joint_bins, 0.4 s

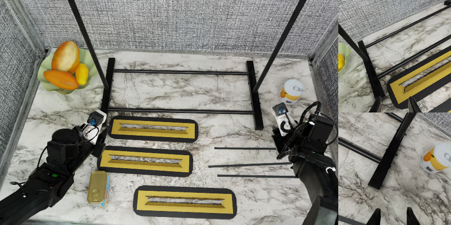R joints -21 79 38 -1 -20 -40, 360 -388 105, 76 4 -64, 31 -90 31, 30. L joints -19 70 23 24 3 15, 343 177 139, 85 -35 -39, -45 -86 -22, 30. Camera -42 -30 893, 50 0 -87, 1 -100 0

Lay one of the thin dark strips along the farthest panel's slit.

119 136 146 97 122 95 67 103 143 147 111 122 127 66
